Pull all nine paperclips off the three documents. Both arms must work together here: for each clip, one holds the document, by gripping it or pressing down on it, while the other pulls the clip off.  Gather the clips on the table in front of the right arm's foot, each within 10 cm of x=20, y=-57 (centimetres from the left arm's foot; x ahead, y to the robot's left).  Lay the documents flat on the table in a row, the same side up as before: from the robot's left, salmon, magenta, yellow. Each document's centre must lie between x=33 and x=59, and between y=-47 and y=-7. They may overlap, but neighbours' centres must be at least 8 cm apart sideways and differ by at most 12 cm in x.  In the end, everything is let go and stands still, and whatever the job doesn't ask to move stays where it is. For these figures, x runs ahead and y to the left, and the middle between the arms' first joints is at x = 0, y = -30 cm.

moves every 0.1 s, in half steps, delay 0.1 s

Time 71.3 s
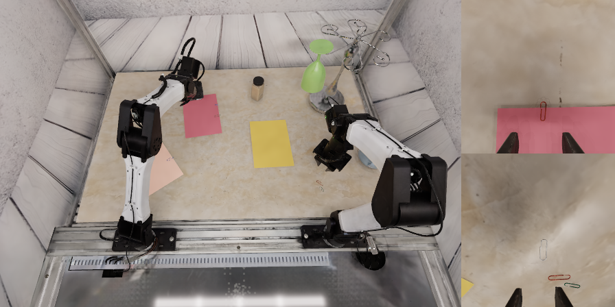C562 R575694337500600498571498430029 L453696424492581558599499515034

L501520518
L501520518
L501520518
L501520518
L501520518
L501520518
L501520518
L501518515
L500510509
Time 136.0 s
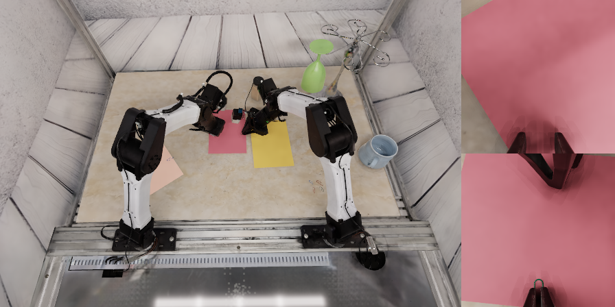C562 R507704380440579494491501600006 L479705384516595528589499454022

R511460503 L484570461478500510500
R514456501 L482570462478500510500
R517454502 L484570461478502510500
R520450503 L482570462478500510500
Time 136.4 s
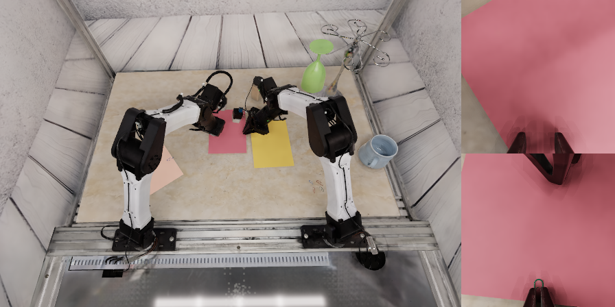C562 R508704380441581492491503600006 L479705384516595529589499454022

R516444509507498505500 L482570462478500510500
R515440515510498506500 L484570461478500510500
R516436517511498508500 L484570461478500510500
R518428517511500508500 L481570460476500511500
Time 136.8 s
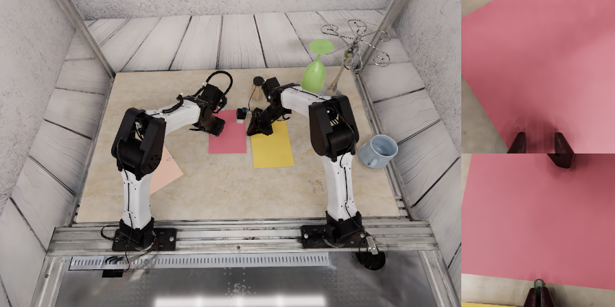C562 R512704379443581489491507599006 L479705384516595529589499454022

R523422517513500507500 L482570462478500510500
R532416508513504507500 L484570461478502510500
R541412501514508506500 L484570461478500510500
R553416480514516504500 L482570462476500511500
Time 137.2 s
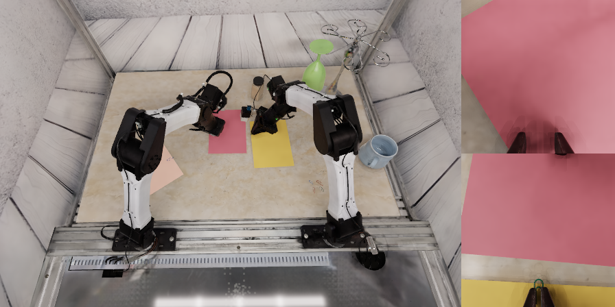C562 R517702379443582489493508599006 L479705384516595529589499454022

R562432460512524501500 L481570460476500511500
R557448462511526499500 L483570459478500510500
R555456468513530495500 L484570461478500510500
R556462474514534492500 L484570461478500510500
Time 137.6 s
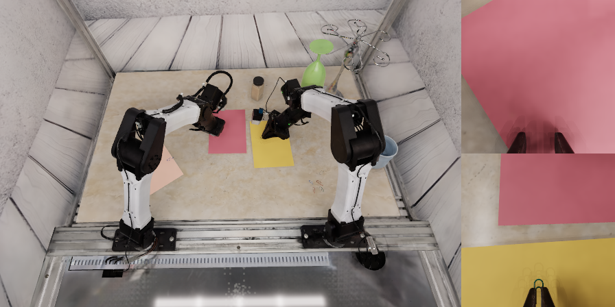C562 R526697370443582493502510599006 L479705384516595528589499454022

R564464470514538492500 L484570461478502510500
R566464471514540492500 L482570462478500510500
R569466472515540490500 L482570462478500510500
R567468473515540490500 L484570461478500510500
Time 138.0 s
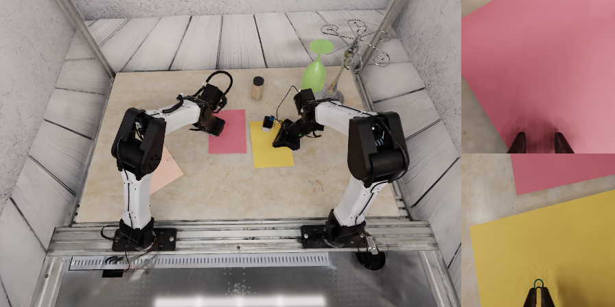C562 R536697360447585501519511598006 L479705384516595528589499454022

R568470470515540490500 L483570459478500510500
R569474467512540489500 L481570460478500510500
R569476467512540489500 L482570462478500510500
R571478467512540489500 L483570459476500511500
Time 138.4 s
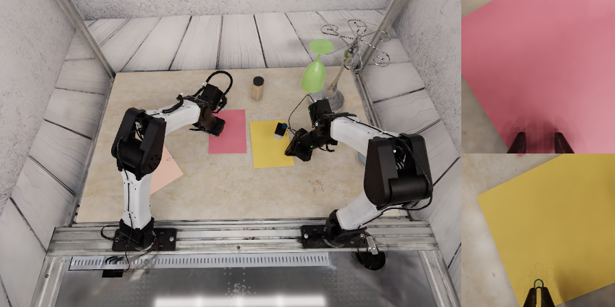C562 R547696351453588510537509593006 L479705384516595528589499454022

R571482464511540487500 L484570461478500510500
R568482466511538487500 L482570462478500510500
R561492469510532490500 L484570461478500510500
R553500472509526491500 L481570460478500510500
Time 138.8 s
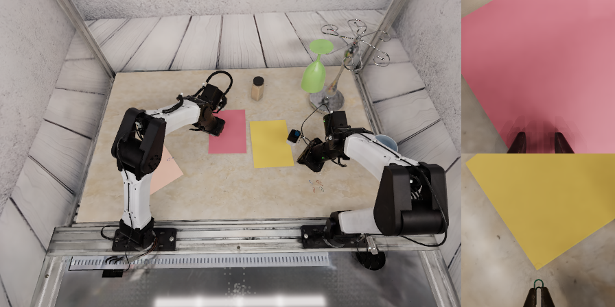C562 R557696343460590519553506584006 L479705384516595528589499454022

R544508476507520492500 L481570460478500510500
R534502486508514493500 L484570461478500510500
R526500497511510494500 L484570461478500510500
R521500505512506496500 L483570459476500511500
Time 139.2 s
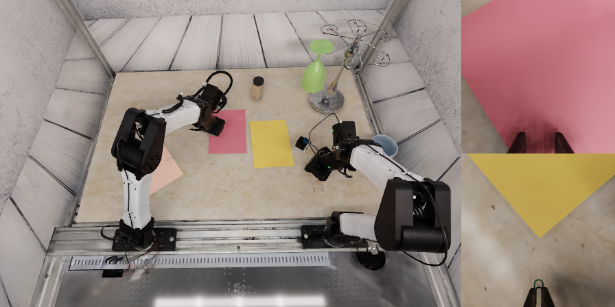C562 R562699337465591520561506579006 L479705384516595529589499454022

R517502507514504497500 L481570460478500510500
R516500509514502497500 L482570462478502510500
R513498511516500496500 L483570459478502510500
R512494514516500496500 L483570459478500510500
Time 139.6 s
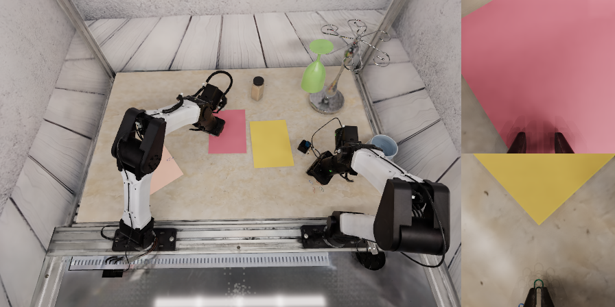C562 R564702335465592520563507577006 L479705384516595529589499454022

R510496515516500496500 L483570459476500511500
R512496514514500497500 L484570461478500510500
R510492515514500497523 L482570462478500510500
R509490516514500497523 L481570460478500510500
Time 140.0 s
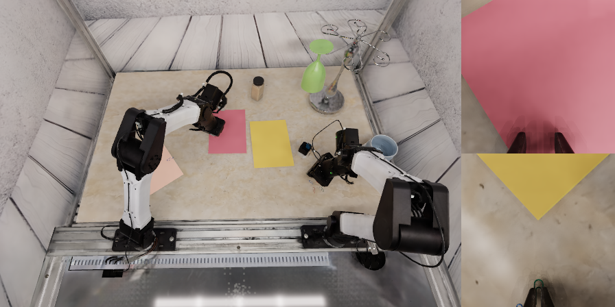C562 R565703334466592521564506577010 L479705384516595529589499454022

R504488516514498497514 L484570461478500510500
R504488516512500498500 L483570459476500511500
R504486516512500498500 L483570459478500510500
R504486516512500498500 L481570460478500510500
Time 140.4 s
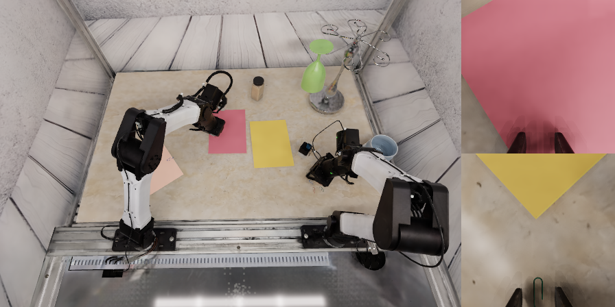C562 R566703334466592521563506577028 L479705384516595529589499454022

R505486513512500498500 L481570460478502510500
R506486515512500498500 L483570459478500510500
R505486513512500498500 L483570459478500510500
R505488513512500498500 L482570462478500510500
R503486514512500498500 L481570460478500510500
R503486514512500498500 L483570459478500510500
R504486516512500498500 L483570459478500510500
R504486516512500498500 L481570460478500510500
R504486516512500498500 L483570459478500510500
R504486516512500498500 L484570461478500510500
R504486516512500498500 L483570459478500510500
R503486514511500499500 L483570459476500511500
R503490510508500498500 L481570460478500510500
R503494505 L481570460478502510500
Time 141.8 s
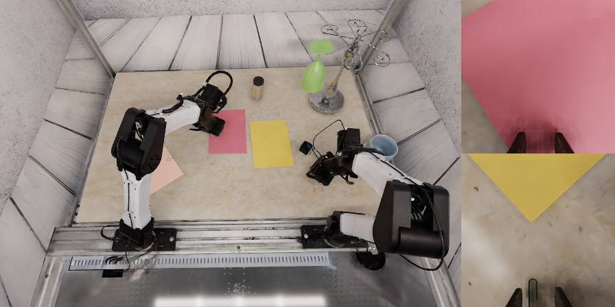C562 R566702336466591525563503577028 L479705384516595529589499454022

R501496502 L483570459478502510500
R501496502 L483570459478500510500
L483570459476500511500
L483570459478500510500
L483570459478500510500
L484570461478500510500
L484570461478500510500
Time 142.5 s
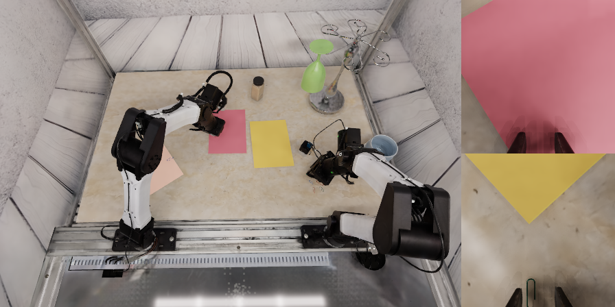C562 R566702336466591526563502577028 L479705384516595529589499454022

L481570460476502511500
L481570460478502510500
R502490499 L486558466481500508500
R502480499 L488546474485500506500
R500468500 L495520487490498503500
R501456502 L502494499497496499500
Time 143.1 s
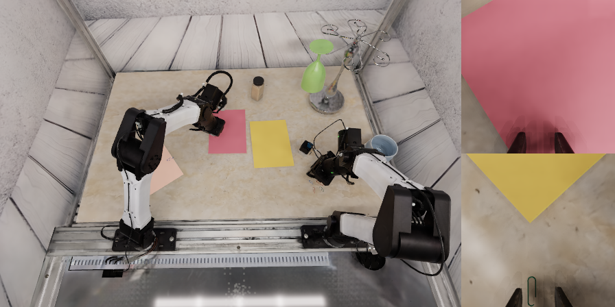C562 R566701336467591526563501577028 L479705384516595529589499454022

R501460506 L503488501499494498500
R501470502 L503460505501484497512
R501482497 L502430508503472496512
R501486497 L504428507505474497507
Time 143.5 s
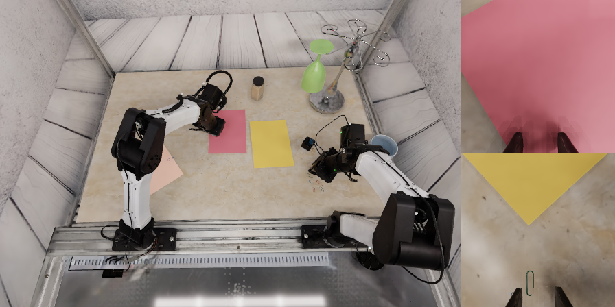C562 R566696336467590527563500577028 L478704384515595528590499456030

R501486502 L481428503507464496500
R501486506 L458434493507456496500
R501488506 L433448486505452497500
R500488509 L414466480504452498500
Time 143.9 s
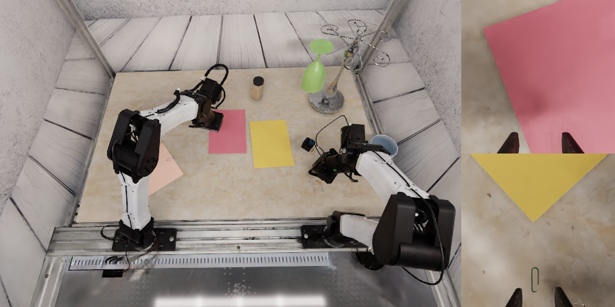C562 R566696335467591525563502577028 L476697384511594532596498471034

R500488509 L401480481502454499500
R500488509 L398486484503456501500
R502488508 L405482488506458499500
R503488510 L411478491510460497500
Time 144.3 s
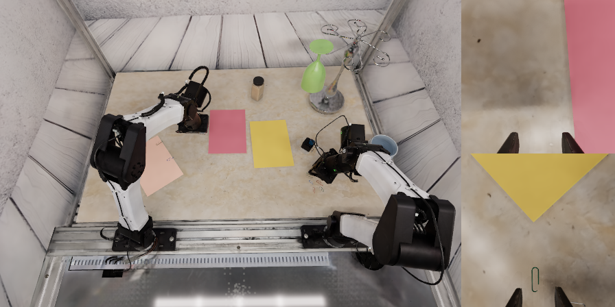C562 R566696335467591525563502577028 L461697379503595530600499493034

R502488508 L438474499511470499500
R500488509 L436476500511470499500
R500488509 L433478498511468499500
R500488509 L415484489508464498500
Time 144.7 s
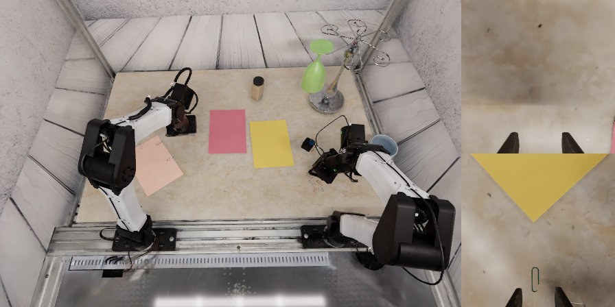C562 R566696335467591525563502577028 L450696377498595532600499508034

R502488508 L432480496509472500500
R502488508 L434478499509472500500
R502490508 L432480496509470500500
R500492504 L415484489509464500500
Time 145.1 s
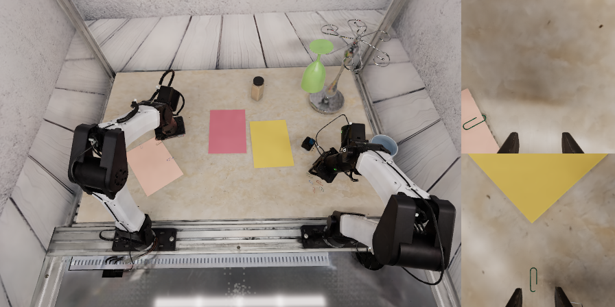C562 R566695336467591526563502577028 L438697375494595531597499522034

R500492504 L432484491507472501500
R500492504 L433482493507472501500
R501492506 L431484494509472500500
R503494505 L416486488507466501500
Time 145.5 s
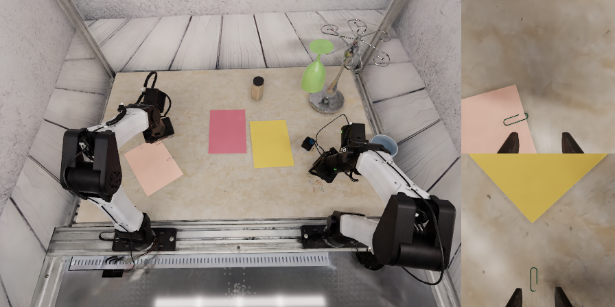C562 R566695336467591525563502577028 L427697373489595530593499536034

R503494505 L432486491508472502500
R501494506 L444488496508478502500
R500494504 L452494496508484502500
R500494504 L448496496507484501500
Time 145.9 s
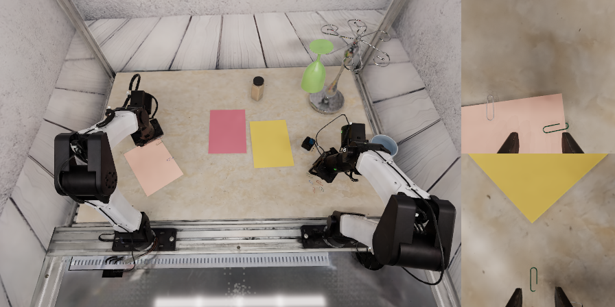C562 R566695336467591525563502577028 L417698370485595529588499548034

R501494506 L451496497507486501500
R500494504 L462492502508490502500
R500494504 L475490504508494502500
R501494506 L481492503507496501500
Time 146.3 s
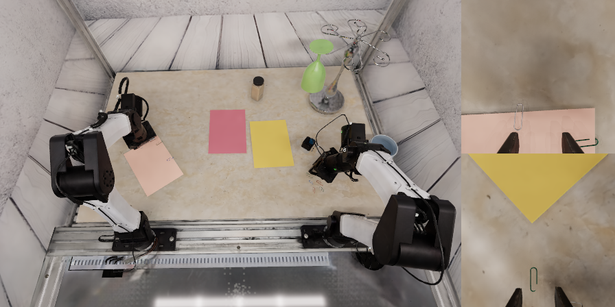C562 R566695336467591525563502577028 L410699369483595528584499555034

R501494506 L481494503505498502500
R501494506 L479496502
R500494504 L481498503
R501494506 L483500502
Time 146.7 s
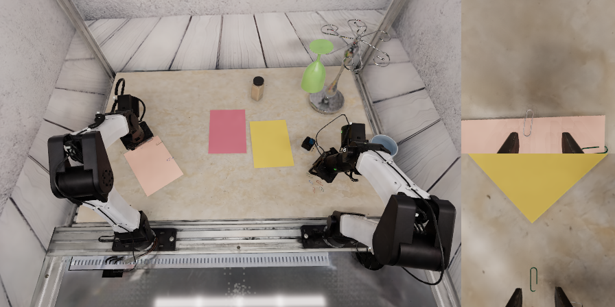C562 R566695336467591525563502577028 L407700369482594528582499557034

R501494506 L488500502
R501494506 L493500504
R501494506 L497498504
R501494506 L499498503
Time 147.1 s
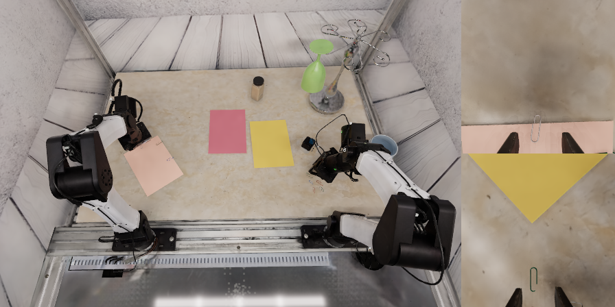C562 R566695336467591525563502577028 L405700369482594529582499557034

R502494504
hold
hold
hold
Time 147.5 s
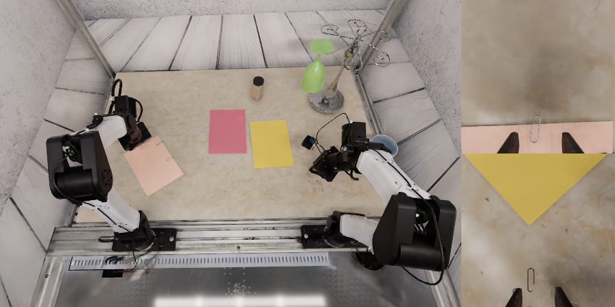C562 R566694337467591526563501577028 L405700369482594529583498556034

L499496503
hold
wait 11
L502506495501512502500
L502514487502524504500
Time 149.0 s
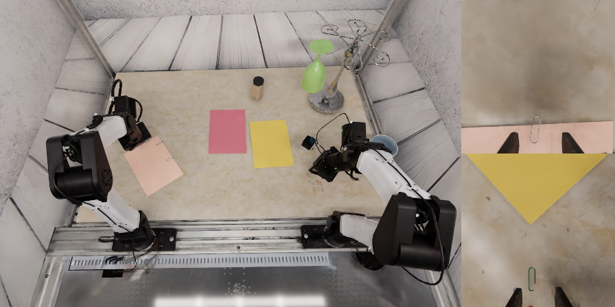C562 R566694336467591526563501577028 L405700369482594530583498556034

L502514487502522504500
L503518489499520503500
L503516501502516504500
L504518498501514502500
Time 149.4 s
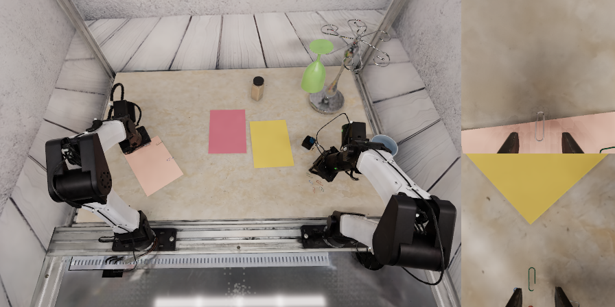C562 R566694336467591526563501577028 L405702367484594531588499548034

L503522496501510502500
L501524497500506500500
L501524497
L501524497
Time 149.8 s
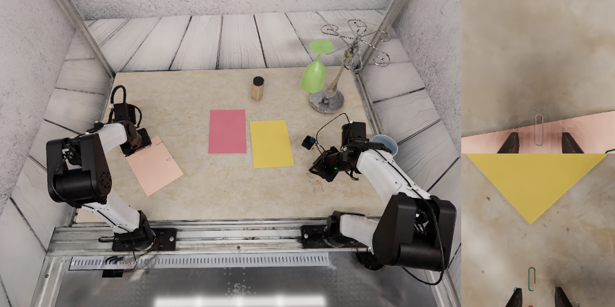C562 R566694336467591526563501577028 L405704367485593533590499544034

L503524496
L503522496
L502520495
L502522492
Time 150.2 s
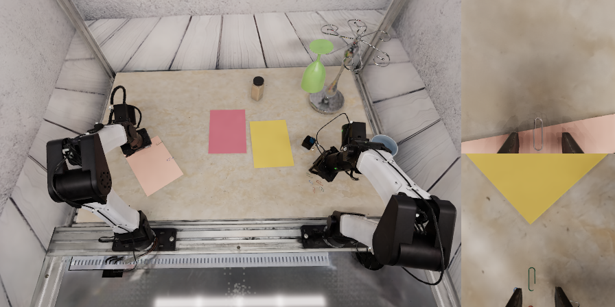C562 R566694336467591526563501577028 L405704367485592535590499543034

L502522492
L502522492495502498500
L502522492495502498500
L501522490493500499500
L501522490493500499500
L501522490493500499500
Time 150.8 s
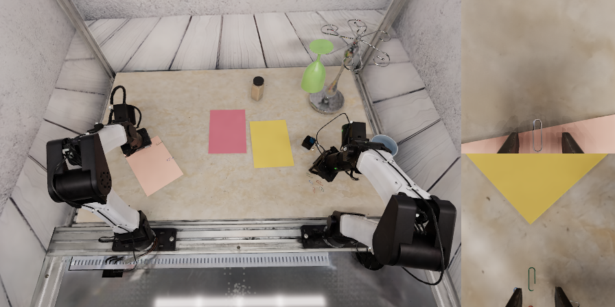C562 R566694336467591526563501577028 L405704368485592535590499543034

L501522490493500499500
L501522490493500499500
L501522490493500499500
L502520492
L502518492
L502518492
L502518492496500500473
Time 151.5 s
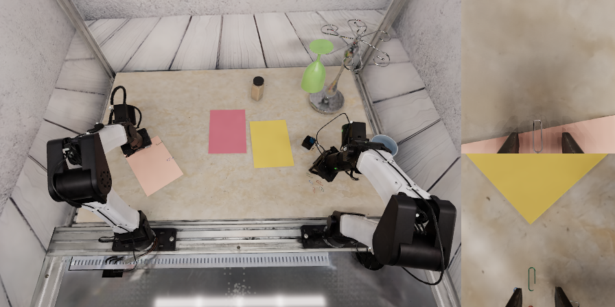C562 R566694336467591526563501577028 L405705367485592535590499543034

L502518492496500500473
L508518493495502496486
L510518490495502496500
L511518492495502496500
